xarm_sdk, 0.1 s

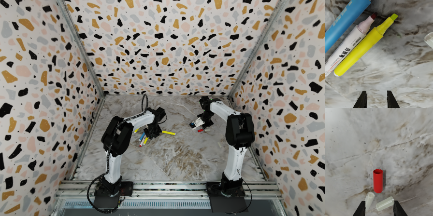R 382 -241 62, 0 0 -100, 92 39 0, 34. L 296 106 55, -5 3 -100, 43 -90 -4, 25. Camera -133 53 875, 64 -1 -77, 0 -100 1
right.set_servo_cartesian([381.9, -240.9, 62.2, 180.0, -0.2, 113.2])
right.set_gripper_position(309)
left.set_servo_cartesian([296.1, 106.0, 55.2, -177.5, 1.7, 25.6])
left.set_gripper_position(224)

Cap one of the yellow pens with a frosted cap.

right.set_servo_cartesian([381.9, -240.9, 62.2, 179.8, -0.1, 113.1])
right.set_gripper_position(318)
left.set_servo_cartesian([274.7, 157.2, 62.1, -179.2, 0.2, -5.4])
left.set_gripper_position(229)
